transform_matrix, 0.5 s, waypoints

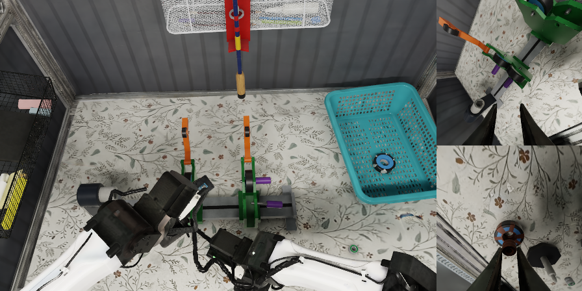R 149 -29 55, 3 5 -100, 89 -46 0, 23. L 266 150 212, 52 1 -85, -69 -58 -43, 33. Camera -16 -7 924, 53 7 -85, 2 -100 -7
right matrix: 0.455 0.890 0.025 0.149 0.889 -0.456 0.048 -0.029 0.054 0.000 -0.999 0.055; gripper: 0.023
left matrix: 0.497 -0.691 0.524 0.266 -0.815 -0.580 0.008 0.150 0.298 -0.431 -0.851 0.212; gripper: 0.033

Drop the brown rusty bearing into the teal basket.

right matrix: 0.459 0.887 0.040 0.151 0.885 -0.461 0.069 -0.027 0.080 0.003 -0.997 0.066; gripper: 0.019
left matrix: 0.497 -0.691 0.525 0.266 -0.814 -0.580 0.007 0.150 0.300 -0.431 -0.851 0.212; gripper: 0.034
